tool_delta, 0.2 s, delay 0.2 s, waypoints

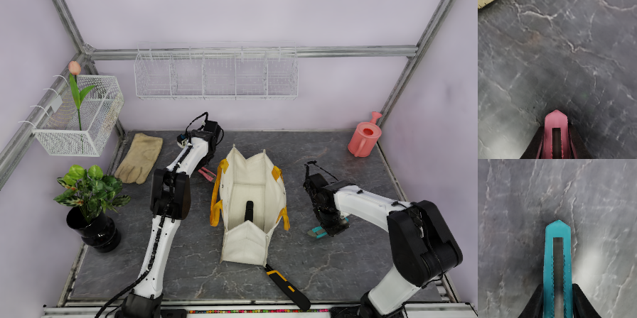R 313 835 393, 32 94 11, 42 -3 -91, 28. L -182 851 673, -40 86 31, 66 3 75, 24. Camera 866, 0 77 63, 100 0 0

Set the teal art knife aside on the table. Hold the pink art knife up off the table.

R514517357528509483472 L571463378484500486476
